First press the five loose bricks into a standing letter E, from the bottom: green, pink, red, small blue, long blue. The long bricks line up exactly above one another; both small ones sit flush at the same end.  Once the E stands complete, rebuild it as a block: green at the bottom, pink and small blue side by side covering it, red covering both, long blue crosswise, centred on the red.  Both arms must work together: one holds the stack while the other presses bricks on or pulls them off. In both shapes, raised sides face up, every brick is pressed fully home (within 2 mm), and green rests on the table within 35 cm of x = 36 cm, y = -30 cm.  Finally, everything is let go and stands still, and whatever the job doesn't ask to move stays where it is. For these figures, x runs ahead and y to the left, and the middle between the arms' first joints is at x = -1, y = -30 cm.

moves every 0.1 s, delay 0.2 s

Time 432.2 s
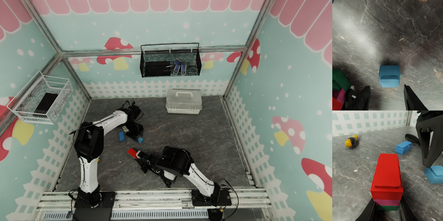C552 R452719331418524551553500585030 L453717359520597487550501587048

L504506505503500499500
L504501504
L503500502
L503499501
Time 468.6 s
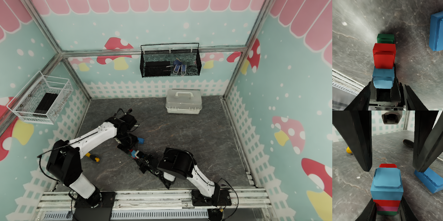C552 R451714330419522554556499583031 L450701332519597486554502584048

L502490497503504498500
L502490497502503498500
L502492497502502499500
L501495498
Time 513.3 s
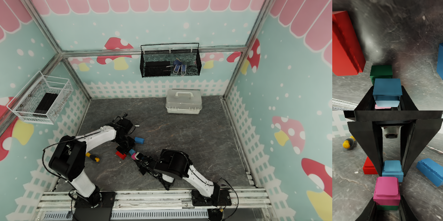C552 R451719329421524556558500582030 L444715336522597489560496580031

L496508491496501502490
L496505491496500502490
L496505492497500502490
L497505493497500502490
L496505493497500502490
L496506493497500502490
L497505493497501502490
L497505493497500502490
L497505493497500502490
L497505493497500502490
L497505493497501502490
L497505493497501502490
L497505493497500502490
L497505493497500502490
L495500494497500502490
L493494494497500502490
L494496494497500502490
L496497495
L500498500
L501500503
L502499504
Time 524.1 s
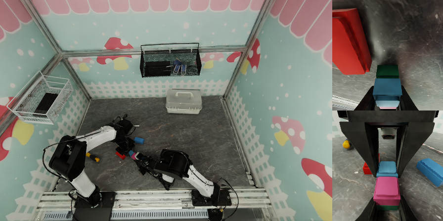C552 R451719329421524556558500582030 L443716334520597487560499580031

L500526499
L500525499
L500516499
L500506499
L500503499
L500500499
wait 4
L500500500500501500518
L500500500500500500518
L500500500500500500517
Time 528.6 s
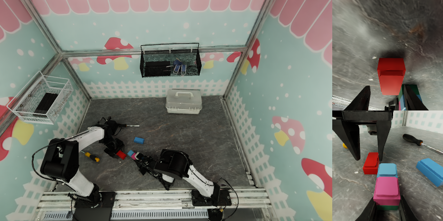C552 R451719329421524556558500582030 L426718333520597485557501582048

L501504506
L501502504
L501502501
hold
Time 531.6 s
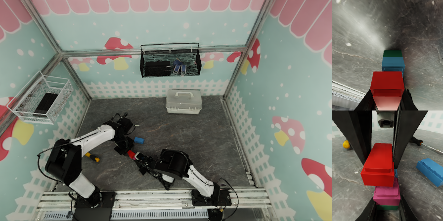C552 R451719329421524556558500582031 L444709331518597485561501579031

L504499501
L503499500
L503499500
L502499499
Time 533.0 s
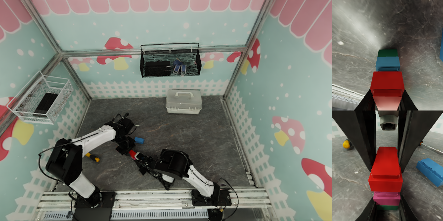C552 R451719329421524556558500582031 L446710332520597486560499580031

L501502500
hold
hold
hold
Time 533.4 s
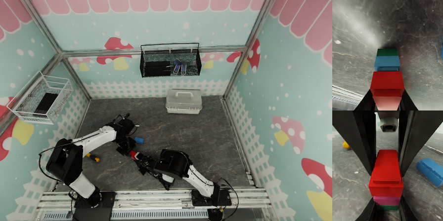C552 R451719329421524556558500582031 L447710332520597486560499580031

hold
L500502501
L500503500
L500506500
L500509500
L500510500
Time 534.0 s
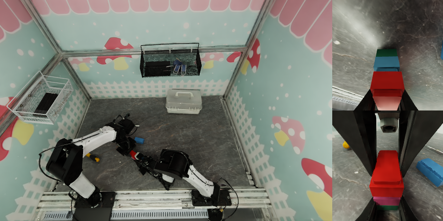C552 R451719329421524556558500582031 L447711332520597487560498580031

L500512500
L499514499
L499516499
L500519499
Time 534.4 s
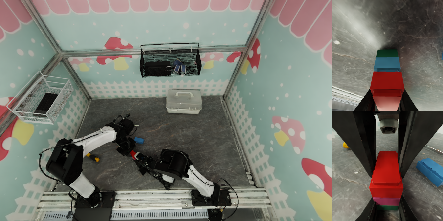C552 R451719329421524556558500582031 L447711332520597487559498580031

L500521499
L500519499
L500519499
L500513499
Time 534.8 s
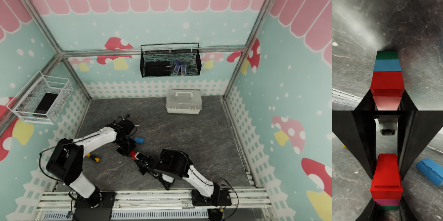C552 R451719329421524556558500582031 L447712332520597487559498581031

L499507499
L500504499
L500500499
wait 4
L500501500499501501518
L500501500500501501518
L500500500500501500517
L500498501
L499498502
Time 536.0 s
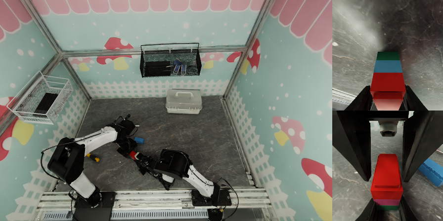C552 R451719329421524556558500582031 L447713331520597486560500580047

L499498502
L500489502
L500480501
L500458503501502500500
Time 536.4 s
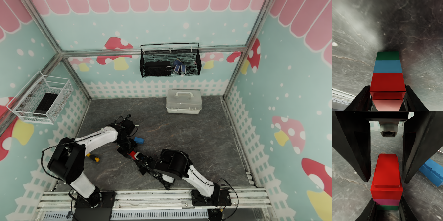C552 R451719329421524556558500582031 L447713331520597486560500580048

L499440504501505500500
L500439512501519501500
L499449517499532502500
L498474520496544504540
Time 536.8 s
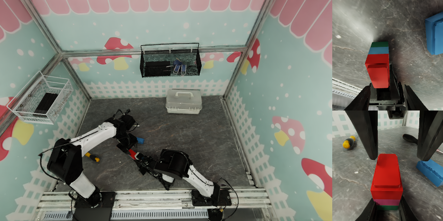C552 R451719329421524556558500582031 L449701336521597488563496577048

L495497521494551507540
L493510522494555508520
L493510526496557506500
L493520526498553505500
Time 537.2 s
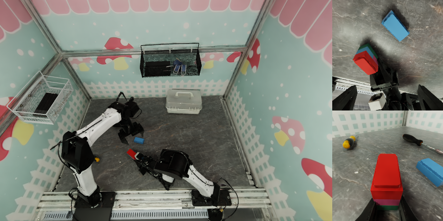C552 R451719329421524556558500582031 L453691347515597483588495546087

L493532523498550504500
L492542514497539504500
L493545512498529503500
L495535510500519502500
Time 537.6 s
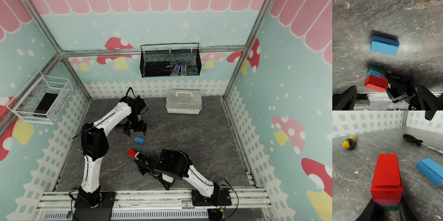C552 R451719329421524556558500582031 L453698356501597478600498498087

L497527508502513501500
L498518506502508501500
L498513504501504501500
L498509502
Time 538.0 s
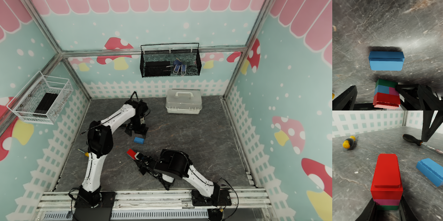C552 R451719329421524556558500582031 L452707358496597477598499479087

L498509500
L498509500
L497509500
L498507499
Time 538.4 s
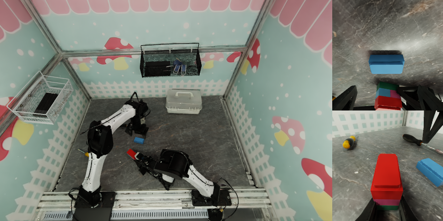C552 R451719329421524556558500582031 L452708359496598478597499476087

L498505499
L499502500
hold
hold
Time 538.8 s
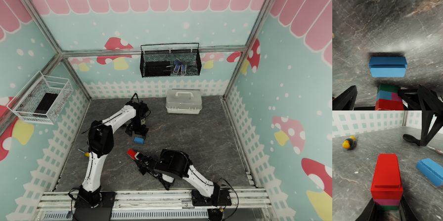C552 R451719329421524556558500582031 L452710359494597477597500476087

hold
L500509498
L501517497500501500500
L501526497
L503529501
L504524503
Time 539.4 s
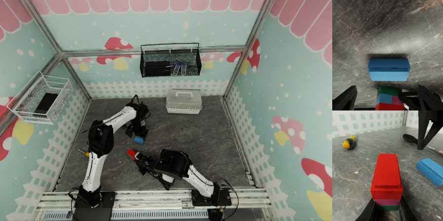C552 R451719329421524556558500582031 L451713358493597476597501476087

L504518504
L504509505
L504503504
L503500502
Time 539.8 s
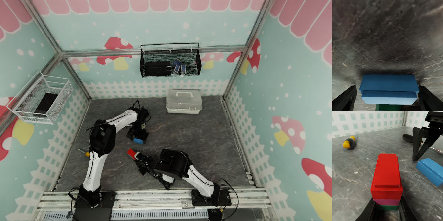C552 R451719329421524556558500582031 L451721357493597476597501476087

L502500501
hold
hold
hold
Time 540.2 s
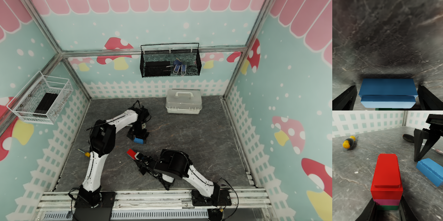C552 R451719329421524556558500582031 L452721358494597478597500475087

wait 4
L500500500500500500460
L500500500500500500460
L501500500500500500460
L500500500500500500460
L500500500500500500460
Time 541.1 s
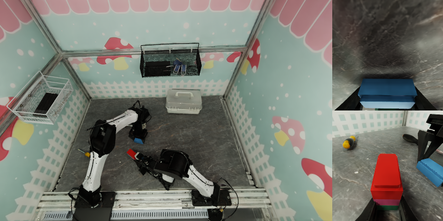C552 R451719329421524556558500582031 L452721358494597478597500475063

L500500500500500500460
L500492500
L500484500
L500462499500498500490
L499442498500497500490
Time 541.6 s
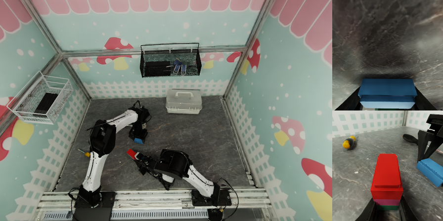C552 R451719329421524556558500582031 L452721358494597478597500475063

L495434488500485499490
L490434476499472499490
L485447464498459499490
L484462459498450499490
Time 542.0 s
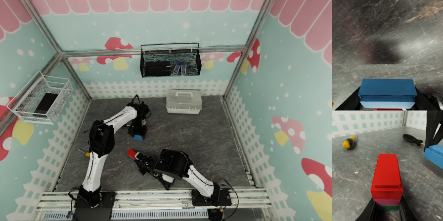C552 R451719329421524556558500582031 L452709358495597478598501483063

L483478459498444499490
L487487466500441498490
L492491472503441497490
L495492476505442496490
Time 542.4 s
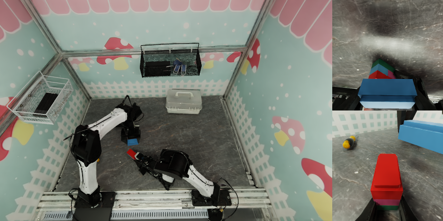C552 R451719329421524556558500582031 L446702344502596474597504522063

L502497482506451496490
L507502487505459496490
L511506495504473496490
L513507499504483496490
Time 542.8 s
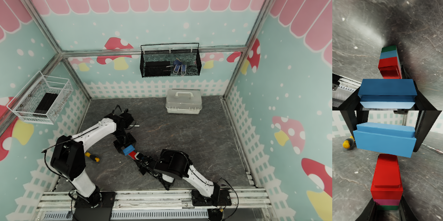C552 R451719329421524556558500582031 L443703332514597481571503570063

L512501503504490496490
L508496504504494496490
L505493503503495497490
L503493501502497497490
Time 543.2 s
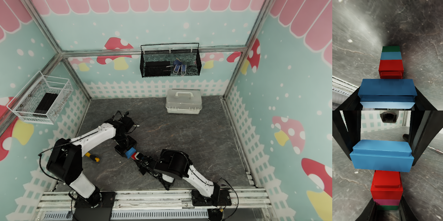C552 R451719329421524556558500582031 L445706332517597484563502578063

L502493501502497497490
L502493500502498497490
L502494500502498498490
L501495500
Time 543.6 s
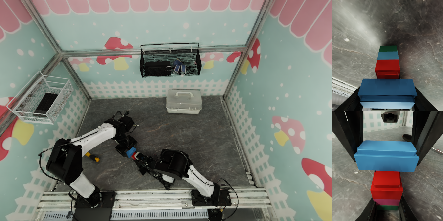C552 R451719329421524556558500582031 L446706332518597485562501579063

L500497500
hold
hold
hold
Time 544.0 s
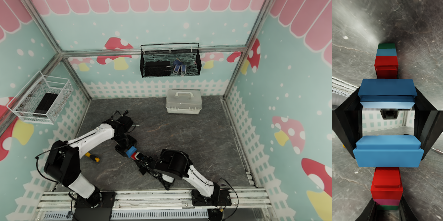C552 R451719329421524556558500582031 L446704332520597487560499580063

L500502499499499501490
L501503499499498502490
L502505498
L502506498
L501506499
L501504500
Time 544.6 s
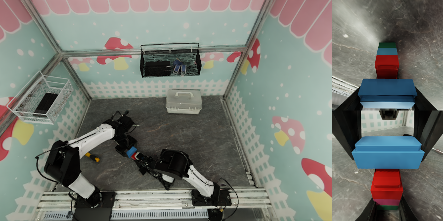C552 R451719329421524556558500582031 L447705332520597487559499581063

L500504501
L500503500
L500503500
L500503500
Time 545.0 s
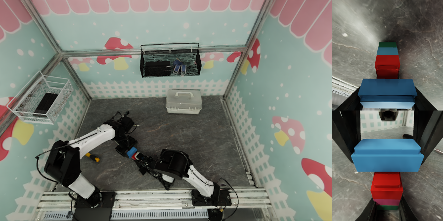C552 R451719329421524556558500582031 L447705332520597487559499581063

L500503500
L499503500
L499503500
L499503500
L499502500
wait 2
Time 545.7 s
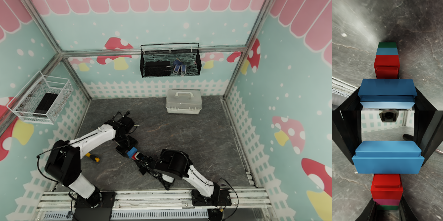C552 R451719329421524556558500582031 L447706332519597486559500581063

hold
L498499501
L496499503
L497499502
L498499501
L499499500
L500500500
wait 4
L500502500
L500503500
L500506500
L500508500
L500510500
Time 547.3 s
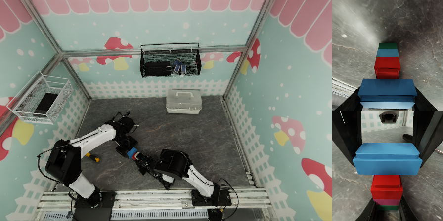C552 R451719329421524556558500582031 L447706332519597486559500581063

L500512500
L500514499
L500514500
L500515500
L500519499
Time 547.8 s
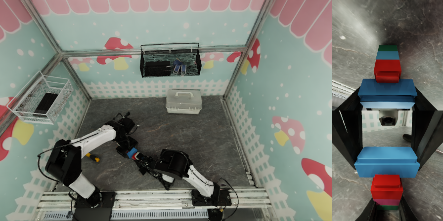C552 R451719329421524556558500582031 L447707332519597487559500581063

L500519499
L500518499
L500513499
L500507499
L500503499
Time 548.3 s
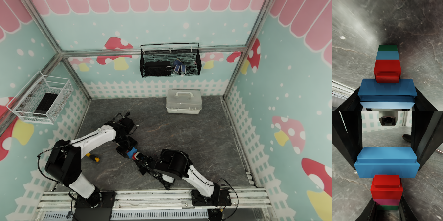C552 R451719329421524556558500582031 L447707332519597487559499581063

L500500499
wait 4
R500500500500500500527 L500500501499500500530
R500500500500500500527 L500500500499500500530
R500500500500500500524 L500500500499500500526
L501497501
L501496501
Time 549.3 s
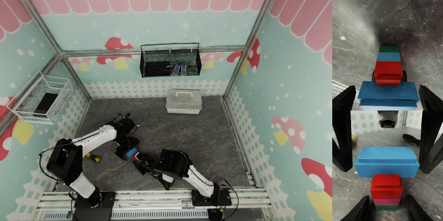C552 R451719329421524556558500581056 L447708331518597485559501581091

L501496501
R506499495 L501489501
R513497490 L501483501
R527491480499500499500 L498468501
R536484472498500498500 L496457501
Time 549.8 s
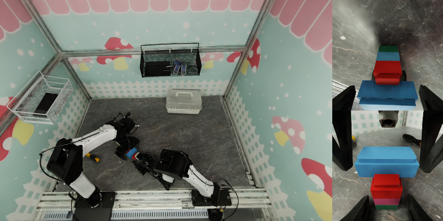C552 R451719329421524556558500582056 L447707332518597485559501581091

R537476470498500497500 L491453502
R531467476498501499500 L485456502
R521468485 L483469499
R515478491498503501500 L485479496
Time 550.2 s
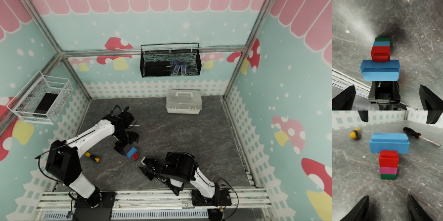C552 R463716320421530554556498583056 L447696335519597487559499581091

R509493496498503499500 L490488494
R506500498498502498500 L494492495
R504499500 L496495496
R502496500 L498496498
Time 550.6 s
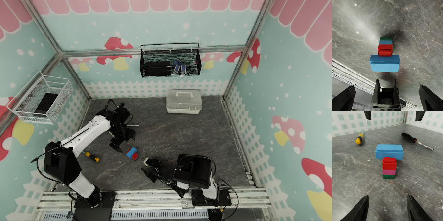C552 R467710317422531554556499583056 L444690335519597485559501581091

R501493501500502503500 L498496499
R500491501501502503500 L498496500
R500491501501502503500 L498496500
R500493500 L499496500
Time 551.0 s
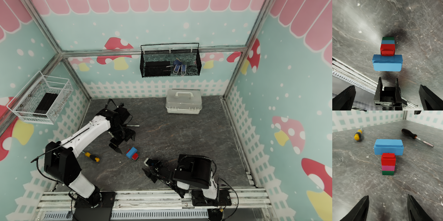C552 R468711317422533554557499582056 L443690335518597484559502581091

R500496500 L500497500
hold
hold
hold
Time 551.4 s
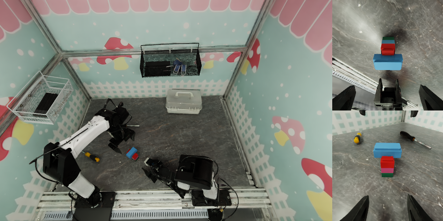C552 R468710317423531555558499581056 L443689335519597485559501581091

hold
hold
hold
hold
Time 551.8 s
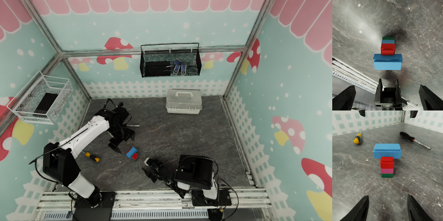C552 R468709317423530556558500581056 L443689335519597485559501581091

hold
hold
hold
hold
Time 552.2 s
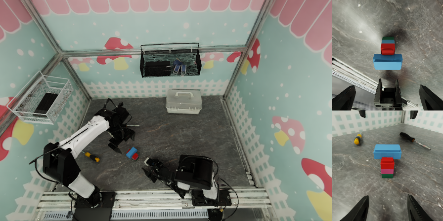C552 R468709317423530556558500581056 L443689335519597485559501581091

hold
hold
hold
hold
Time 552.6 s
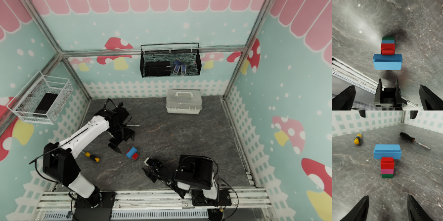C552 R468709317423530556558500581056 L443689335519597485559501581091

hold
hold
hold
hold
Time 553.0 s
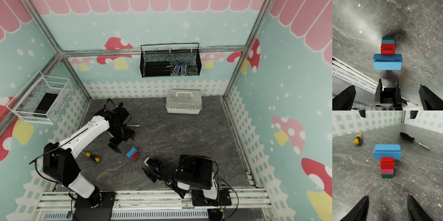C552 R468709317423530556558500581056 L443689335519597485559501581091

done
